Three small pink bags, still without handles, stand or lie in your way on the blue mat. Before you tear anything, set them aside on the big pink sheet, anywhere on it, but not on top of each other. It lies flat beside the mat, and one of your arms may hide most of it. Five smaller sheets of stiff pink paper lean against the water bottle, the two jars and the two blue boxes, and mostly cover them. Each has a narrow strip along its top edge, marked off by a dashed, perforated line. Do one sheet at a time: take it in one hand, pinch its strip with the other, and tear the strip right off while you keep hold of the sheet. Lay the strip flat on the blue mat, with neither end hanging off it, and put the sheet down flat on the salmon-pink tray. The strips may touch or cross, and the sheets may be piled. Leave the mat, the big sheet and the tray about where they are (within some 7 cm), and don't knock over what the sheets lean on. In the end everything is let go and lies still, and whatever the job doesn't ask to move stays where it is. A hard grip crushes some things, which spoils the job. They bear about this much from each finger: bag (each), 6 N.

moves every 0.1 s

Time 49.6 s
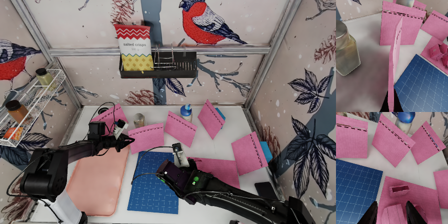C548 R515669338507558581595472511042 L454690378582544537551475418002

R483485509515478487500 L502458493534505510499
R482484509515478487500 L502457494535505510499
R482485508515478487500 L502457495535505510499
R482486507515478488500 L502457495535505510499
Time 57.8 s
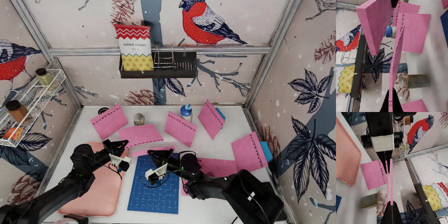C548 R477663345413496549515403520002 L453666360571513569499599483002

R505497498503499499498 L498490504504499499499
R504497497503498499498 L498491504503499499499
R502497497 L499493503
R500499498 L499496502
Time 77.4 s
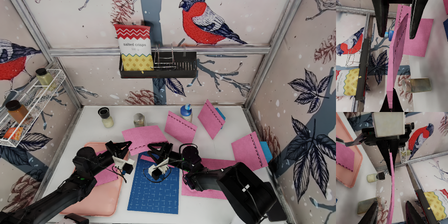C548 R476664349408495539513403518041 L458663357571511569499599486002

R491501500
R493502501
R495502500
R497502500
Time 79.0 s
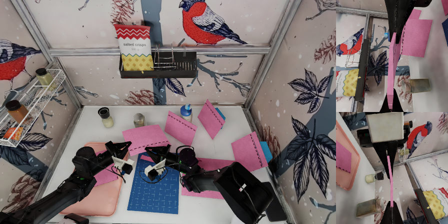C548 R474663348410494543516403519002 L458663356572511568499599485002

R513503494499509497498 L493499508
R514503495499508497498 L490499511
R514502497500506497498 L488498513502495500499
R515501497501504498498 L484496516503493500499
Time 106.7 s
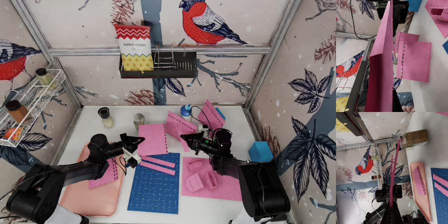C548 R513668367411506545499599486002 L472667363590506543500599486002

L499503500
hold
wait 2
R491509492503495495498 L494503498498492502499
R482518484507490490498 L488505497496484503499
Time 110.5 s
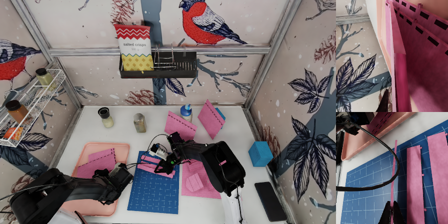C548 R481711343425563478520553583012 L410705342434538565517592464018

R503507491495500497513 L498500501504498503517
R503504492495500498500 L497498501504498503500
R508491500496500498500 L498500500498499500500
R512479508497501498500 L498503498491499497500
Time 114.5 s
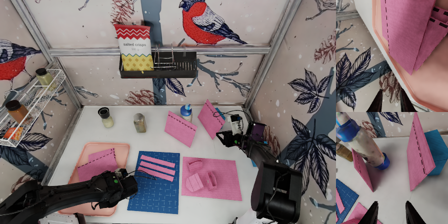C548 R564682381449551569586534538041 L416691327436553555524582448026

R515481508507508499500
R513482506507506499500
R510482505506505499500
R508482504506504499500
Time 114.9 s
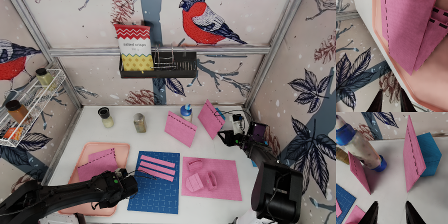C548 R566682382452550572587534535041 L416691327436554555524582449026

R507483504506503499500
R506483503506503499500
R506483503505503499500
R505485503505502499500
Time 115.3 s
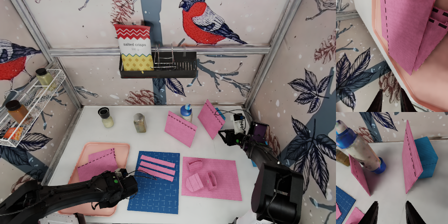C548 R567679382453548574588532535041 L416691327436554555525582448026

R504490502503501499500
R502495502
R501498501
hold
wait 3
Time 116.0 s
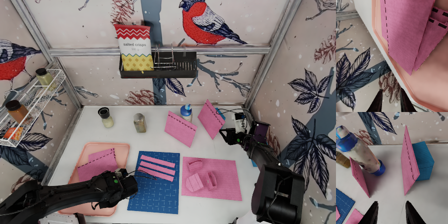C548 R568678382454547575588531535041 L416691326436554555525582448026

hold
hold
hold
R500502499
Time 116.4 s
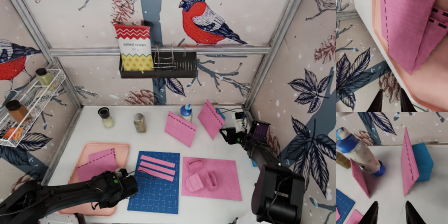C548 R568677383454547575589531535041 L416691326436554555525582448026

hold
hold
hold
R507507508
R515513517
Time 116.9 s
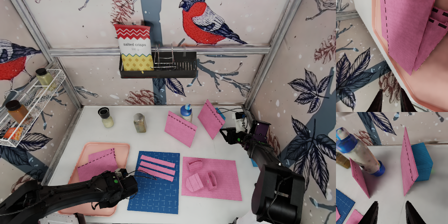C548 R569677384455547576589531534041 L416691326436554555525582448026

R518521525500500501500
R516528528
R503527528
R493522531
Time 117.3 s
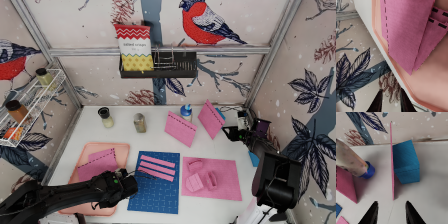C548 R575685391456549575589533531041 L416691326436554555525582448026

R486517530503498500500
R482516529503499500500
R484515523
R489513520
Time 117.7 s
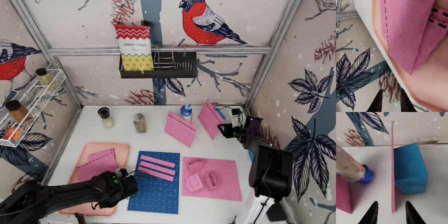C548 R570689399454548575589532534041 L416691326436554555525582448026

R493511516
R494510514
R494510510
R494510508
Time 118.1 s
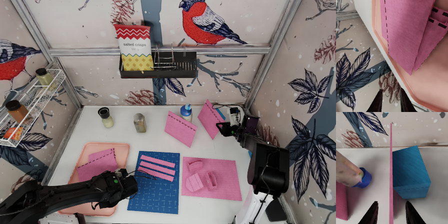C548 R569690402455547576589531533041 L416691326436554555525582448026

R495510506
R496509506
R496508505
R496508504
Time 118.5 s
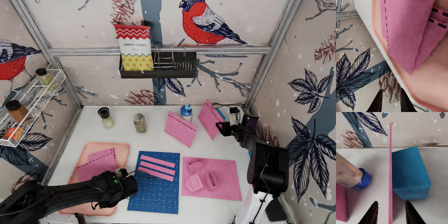C548 R569690402455547576589531533041 L416691326436554555525582448026

R496509504499499501460
R496509503499499501460
R496508503499499500481
R497507500
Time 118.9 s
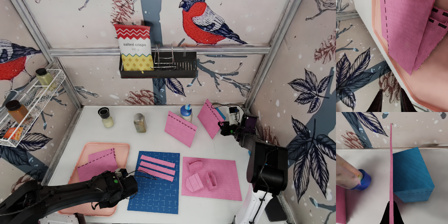C548 R569690404455546576589531534002 L416691326436554555525582448026

R498507499
R499507498
R497502497
R494496495
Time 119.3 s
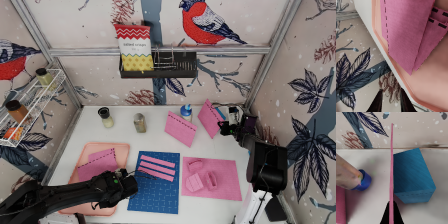C548 R568690404455546576589531534002 L416691326436554555525582448026

R489484492498501501498
R484472488
R486461479498503505498
R491451473499506507498
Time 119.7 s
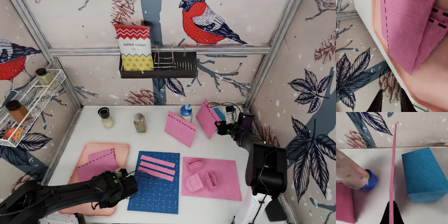C548 R563686401454548575588534533002 L416691326436554555525582448026

R498447469500508510498
R500448469500509511498
R501451468500509512498
R503454467499510513498
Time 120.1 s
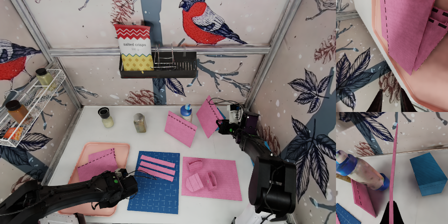C548 R561673393455543578587542527002 L416691326436554555525582448026

R504455466499511514498
R505455466498511514498
R504456465498511514498 L510495506502507497529
R504458465498511514498 L521490512503514494529
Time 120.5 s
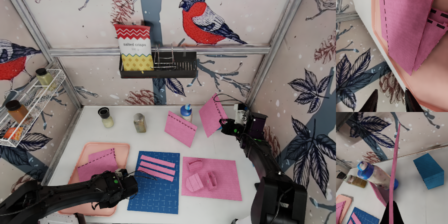C548 R562660384457538582583553518002 L417691327438555557524582447047

R502461463498510515498 L529485517506520490515
R500463463497510516498 L533482520507522489500
R497465462497509516498 L534481522508524490500
R495466461497508516498 L534483522508524493500
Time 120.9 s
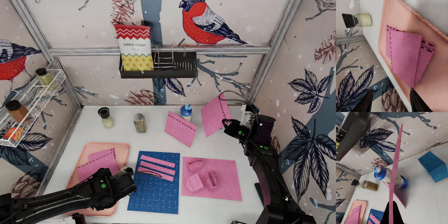C548 R560649374459533585576564511002 L427686331459558571523581446055

R491469460496507516498 L533484521508525494500
R488472460496507517498 L533486521508525494500
R483477460495505517498 L533486520508526493500
R478481460495504518498 L535485520509526492500
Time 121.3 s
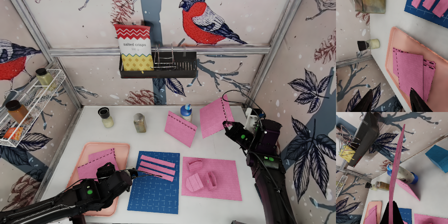C548 R556640364459529586566575506002 L435682336482555581514583447055

R474486462495502518498 L534485521510526493500
R471491464495501518498 L534484521510527493500
R469498469495500517498 L533483520511527492500
R467502474495500517498 L533481519512528492500
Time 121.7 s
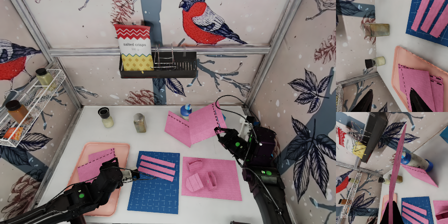C548 R544638354451526583552585503002 L442680341503551586505586449055

R466507480495501517498 L533479518514529491500
R467506485497503517498 L533478518514530491500
R470505490499504517498 L532476517515530490500
R472502495501505517498 L533474516516531489500
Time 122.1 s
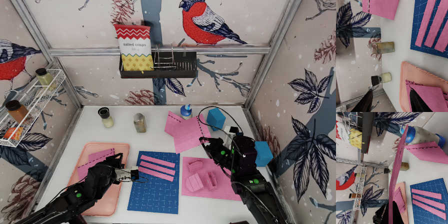C548 R529646348444528578539592495002 L447678346525545586499589454055

R474501499502506517498 L533473514516532488500
R473500501503506517498 L533473513517532489500
R473501503503506517498 L532472511517532489500
R474501505502507517498 L532471509518533488500
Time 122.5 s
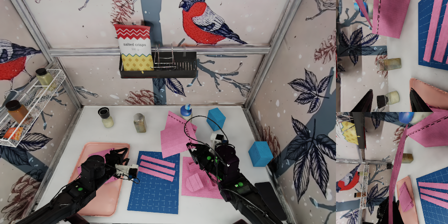C548 R517654347440526576528595490002 L453676351548537579495592461055

R475501506503507518498 L530470508518533488500
R475499507503506519498 L528469507519533488500
R477498508504506518498 L527468504519531489500
R481493508505506517498 L524464503519528489500
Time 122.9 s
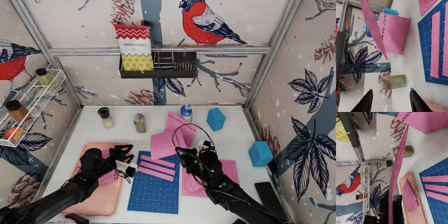C548 R507662348439524575519597484002 L457677355567530568494593465055

R485487507506506516498 L521460502520525490500
R494481505507505514498 L515461501518518491500
R496481504506504512498 L512466500516515493500
R497484503505504511498 L509471499514513494500
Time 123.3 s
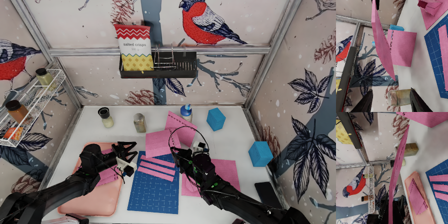C548 R501664349439518577509598484002 L463672356581518556496597474055

R495489502504503509498 L507475502513512495500
R496492502504502508498 L505478502512510495500
R498491502504502507498 L505479501511509496500
R499490501504502507498 L504479501510508496500
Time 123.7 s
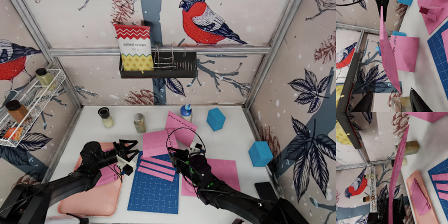C548 R498666350439517577505598483002 L464671357585514550497597478055

R498489500504502507498 L503479501510508496500
R498490500504502507498 L502481502510508496500
R500490500504502506498 L502484501509506497500
R503489500504502505498 L501484500508504497500
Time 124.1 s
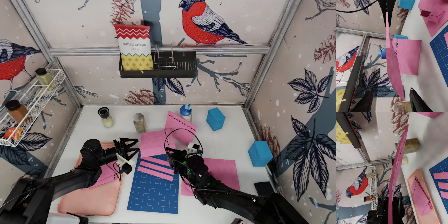C548 R496667350438515577503598483002 L465670358588512546497598480055

R505487500504502505498 L500484499507503497500
R505487500504502504498 L500485499507503498500
R505488500504502504498 L499486499506502498500
R505489500503502504498 L499487500506502498500
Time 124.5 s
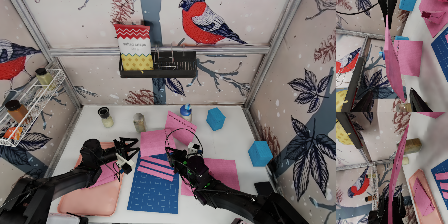C548 R496666351438514578501599484002 L465669357589510545498598482055

R504489499503502503498 L499488500506501498500
R503490499503501503498 L499491500504501498500
R503491499502501502498 L500494500
R501495499 L500498500
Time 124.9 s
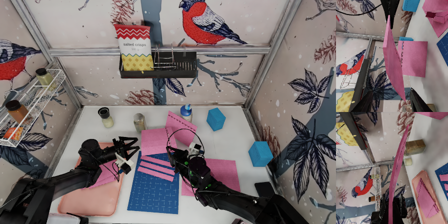C548 R497664350439510579499599486002 L465666357589506544499599487055

R500498500
hold
hold
L500502500
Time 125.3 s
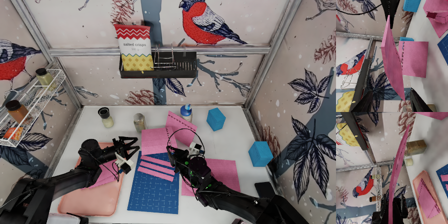C548 R498663350440510579498599486002 L465665357589506544500599487055

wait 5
L509503506
L519504513
L523504516
L523501516500498500500
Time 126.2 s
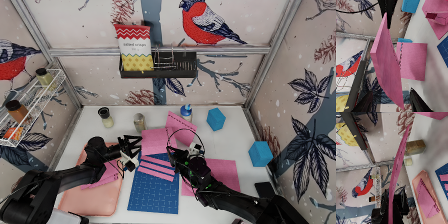C548 R497664350440511579499599486002 L470668360590508543499599484055

L516498513501497500500
L513498512502497499500
L510499510501497499500
L508500508
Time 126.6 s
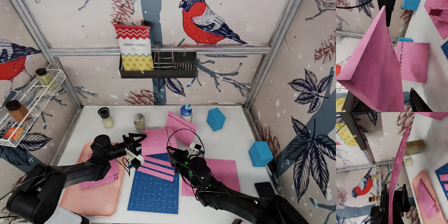C548 R497664350440511579499599486002 L474668363589508544499599484055

L507497505
L506496505
L505496503
L504497502
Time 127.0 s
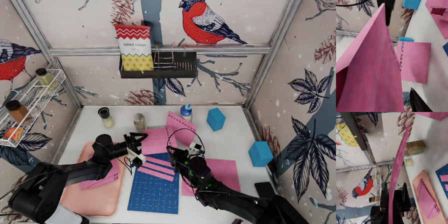C548 R498663351440510579499599486002 L475668364589508545499599484055

L503498502
L503498502
L503498502502499500460
L502498502501500500460
